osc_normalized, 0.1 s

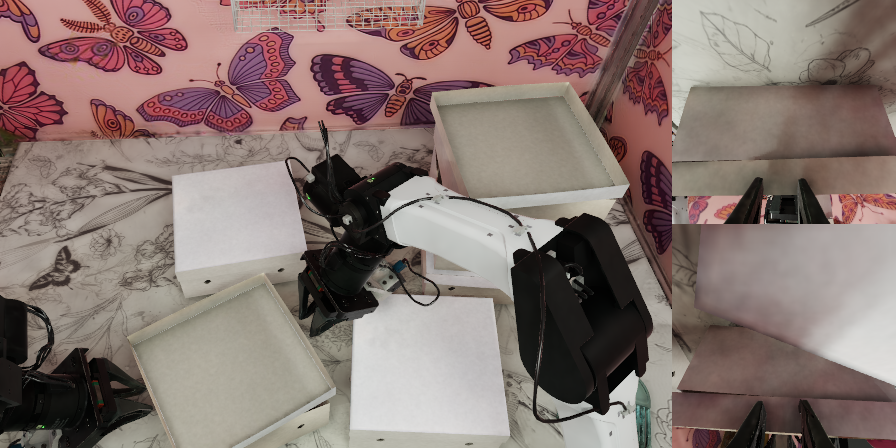R 282 24 95, -20 43 -88, -87 -49 -4, 27. L 166 234 101, 32 -58 -75, 90 44 4, 27. Camera -117 1 803, 62 -1 -78, 0 -100 1

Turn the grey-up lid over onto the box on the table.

[0.000, 0.000, 0.000, 0.000, 0.000, 0.000, 0.41, 0.004, -0.001, 0.002, 0.000, 0.000, 0.000, 0.41]
